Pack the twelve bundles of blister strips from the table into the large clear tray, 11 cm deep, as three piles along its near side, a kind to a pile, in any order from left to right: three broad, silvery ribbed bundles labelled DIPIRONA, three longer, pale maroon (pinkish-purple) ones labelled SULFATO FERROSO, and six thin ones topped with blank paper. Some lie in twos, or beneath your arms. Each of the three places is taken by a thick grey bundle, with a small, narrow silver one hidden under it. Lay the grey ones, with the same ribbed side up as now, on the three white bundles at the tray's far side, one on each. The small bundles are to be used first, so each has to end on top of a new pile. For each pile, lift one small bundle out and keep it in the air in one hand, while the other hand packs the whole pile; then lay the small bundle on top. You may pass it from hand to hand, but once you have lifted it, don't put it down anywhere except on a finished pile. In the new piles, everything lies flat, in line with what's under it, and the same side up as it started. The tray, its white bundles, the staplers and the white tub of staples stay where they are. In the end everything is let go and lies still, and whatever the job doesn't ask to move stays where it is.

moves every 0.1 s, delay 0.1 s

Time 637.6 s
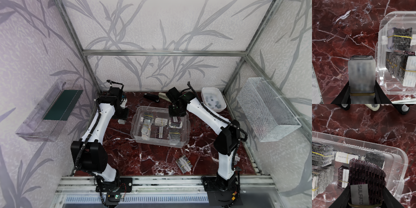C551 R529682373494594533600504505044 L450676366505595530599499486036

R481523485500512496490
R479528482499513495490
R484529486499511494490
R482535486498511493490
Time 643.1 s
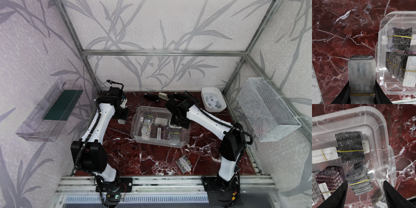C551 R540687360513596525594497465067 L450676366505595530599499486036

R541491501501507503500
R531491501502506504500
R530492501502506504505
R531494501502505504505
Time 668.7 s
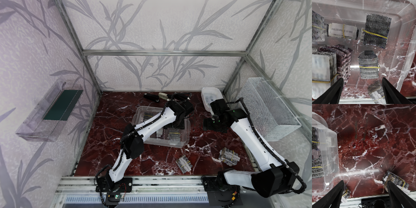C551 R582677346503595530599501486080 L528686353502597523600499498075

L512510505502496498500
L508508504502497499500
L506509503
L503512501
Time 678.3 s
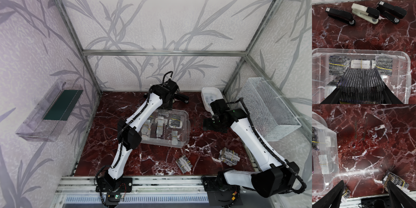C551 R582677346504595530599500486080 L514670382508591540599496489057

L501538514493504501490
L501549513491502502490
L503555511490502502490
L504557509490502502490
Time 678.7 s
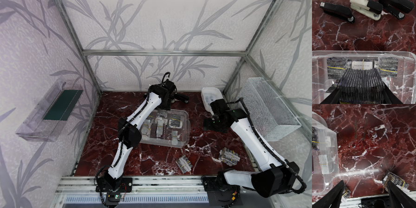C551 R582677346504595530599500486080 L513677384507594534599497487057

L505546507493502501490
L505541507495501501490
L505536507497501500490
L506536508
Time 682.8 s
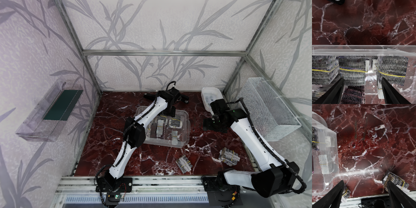C551 R582677346504595530599500486080 L520690379504596527599500486070

L529471476515494494492
L520477484512494495500
L519491484510493496500
L519499484510492495500
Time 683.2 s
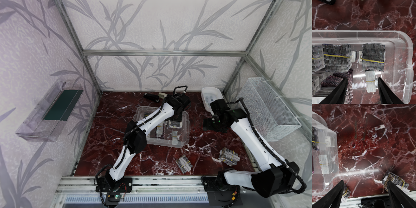C551 R582677346504595530599500486080 L530686369506594534599499486059

L518503484510493495500
L517509484510494495500
L514511489511494494500
L510512493511493494500
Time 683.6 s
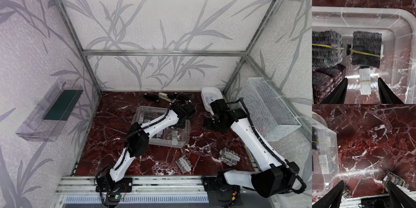C551 R582677346504595530599500486080 L534695362503593536599501489059

L509508497510494493500
L508502499510495493500
L505498500508496494500
L503494500508497496500
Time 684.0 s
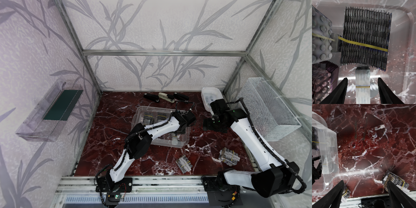C551 R582677346504595530599500486080 L535705359502592538600501493059

L502492500507498496500
L501492499506498497500
L500492499506498497500
L501491499506499498500
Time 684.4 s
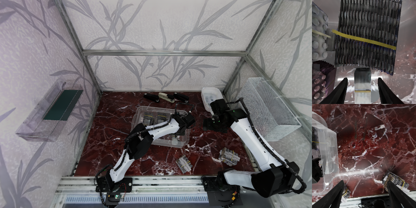C551 R582677346504595530599500486080 L535709358502592539600501494059

L500492498505499498500
L500492498505499498500
L500491498505499498500
L500489499505499498500
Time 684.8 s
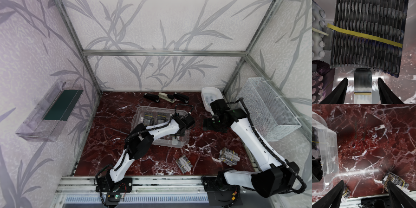C551 R582677346504595530599500486080 L534711358502592539600501494059

L501487500505499498500
L501487500505499498500
L501487500505499498500
L501487500505499498500
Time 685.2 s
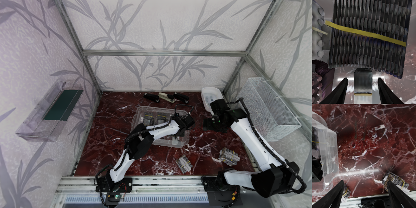C551 R582677346504595530599500486080 L534711358502592539600501494059

L501487500505499498500
L501489501504499498500
L500493501503499499500
hold
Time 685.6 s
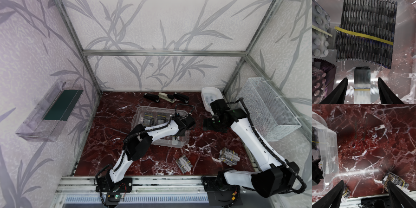C551 R582677346504595530599500486080 L535707358503590543600499494059

L499503500
L499503499
L500502499
L500502499
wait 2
L502509498500501499500
L504516497500503498500
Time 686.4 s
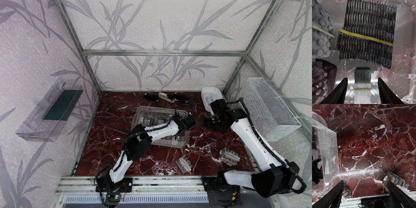C551 R582677346504595530599500486080 L534707358503590544600499495059

L505519497500503498500
L506515499500503498500
L507510501501502498500
L505511500
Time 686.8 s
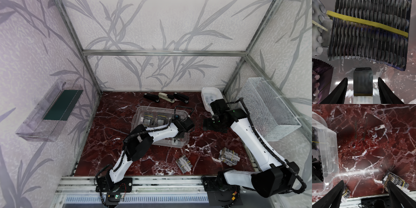C551 R582677346504595530599500486080 L534712357504590544600499494059

L502514498499502501500
L501515498
L500516499498502502500
L499518498498502502500
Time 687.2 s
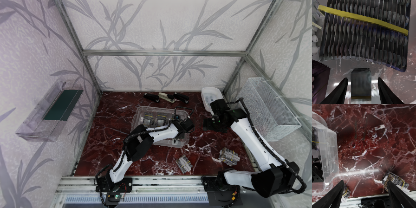C551 R582677346504595530599500486080 L535713357505589545600497494059

L499517498498502502500
L499516498498502502500
L500513499498502502500
L500512499498502502500
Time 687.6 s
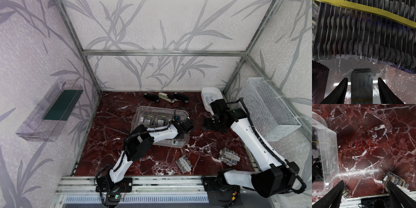C551 R582677346504595530599500486080 L535715356505589545600497494059

L500512499498502502500
L500512499498502502500
L499512499498502502500
L499510499498501502500
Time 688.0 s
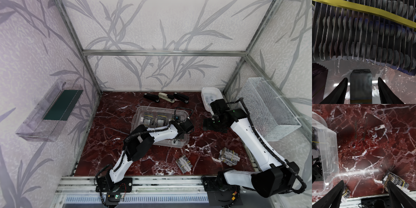C551 R582677346504595530599500486080 L535716357505589545600498493059

L499506499
L500502499
hold
hold
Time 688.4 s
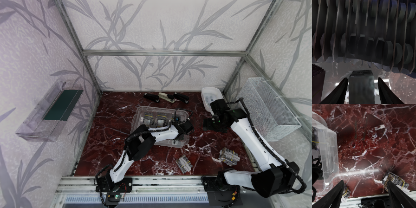C551 R582677346504595530599500486080 L535718356504590544600499492059

hold
L500499500499500500464
L500499500500500500464
L500499501500500500480
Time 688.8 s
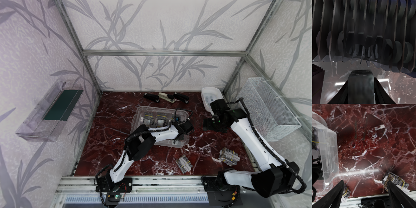C551 R582677346504595530599500486080 L535718356504590543600499492040

L500499501500500500487
L500499501500500500487
L500499500500500500487
R505495496500507499500 L497484498499500502490
R510490492500514499500 L494470496498501503490
R514491490501520499500 L491457498498502503490
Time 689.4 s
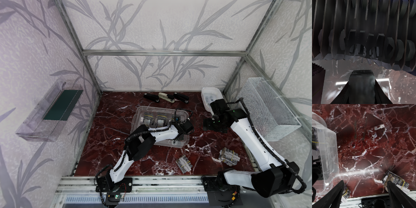C551 R583677346505595529599500484080 L534717356503591542600500492037

R515492490503522499500 L490448501499503501490
R515494490504522499500 L488444501500504500490
R516496488504521499500 L485438503501504498490
R516501487502521499500 L483437504501503498490
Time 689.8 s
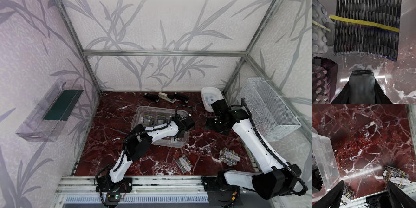C551 R586675343510595530594501466080 L533707355502592540599503488037

R516503486501521499500 L482438503501503498490
R514503489501517499500 L486452501501503498490
R515502488501518498500 L483454498502502498490
R516502487501519498500 L479453496502502498490
